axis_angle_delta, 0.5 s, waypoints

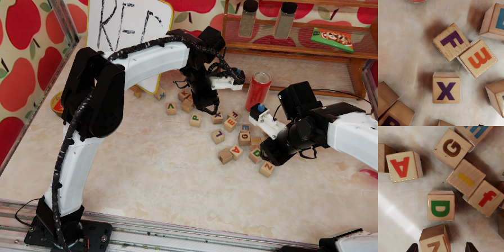R 252 -173 78, 24 23 -94, 70 -71 0, 39. L 392 -8 81, 9 -33 -94, -97 -25 0, 46. Camera -118 -8 695, 57 7 -82, 12 -99 0

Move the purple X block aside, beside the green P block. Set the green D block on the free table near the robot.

right position: 0.7 0.5 -2.0; rotation: 0.38 -0.80 0.47 0.9; gripper: 3.8
left position: 0.1 -0.9 -2.1; rotation: -0.09 -0.62 -0.78 0.7; gripper: 4.6
